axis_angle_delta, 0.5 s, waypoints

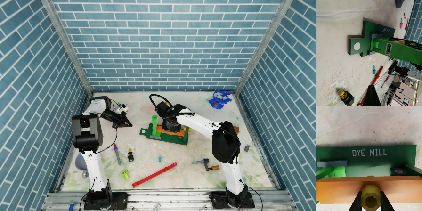R 355 -25 98, 26 -5 -96, -20 -98 0, 26. L 373 215 117, -7 -78 -63, 2 -63 78, 0. Camera -126 62 903, 64 -1 -77, -1 -100 1

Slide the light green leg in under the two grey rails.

right position: -0.1 0.2 -0.1; rotation: 0.12 0.84 0.53 0.3; gripper: 1.2
left position: 2.6 -8.0 -4.1; rotation: -0.21 -0.75 -0.63 48.6
